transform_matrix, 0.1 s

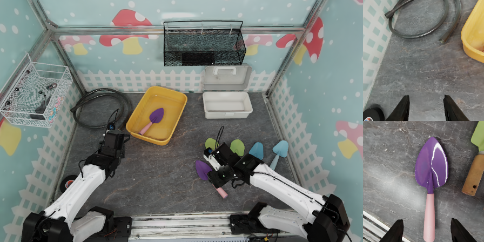R 174 -147 107, 21 22 -95, 57 -82 -6, 59. L 302 307 145, 65 33 -68, 20 -94 -26, 43. Camera -118 27 940, 57 -4 -82, -2 -100 3
right matrix: 0.790 0.575 0.212 0.174 0.534 -0.816 0.223 -0.147 0.301 -0.063 -0.952 0.107; gripper: 0.059
left matrix: 0.728 0.204 0.655 0.302 -0.031 -0.944 0.329 0.307 0.685 -0.260 -0.680 0.145; gripper: 0.043

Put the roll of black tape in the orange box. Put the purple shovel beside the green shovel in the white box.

right matrix: 0.818 0.552 0.163 0.154 0.540 -0.834 0.115 -0.168 0.200 -0.006 -0.980 0.095
left matrix: 0.843 0.386 0.375 0.247 0.297 -0.915 0.274 0.373 0.448 -0.120 -0.886 0.105; gripper: 0.049
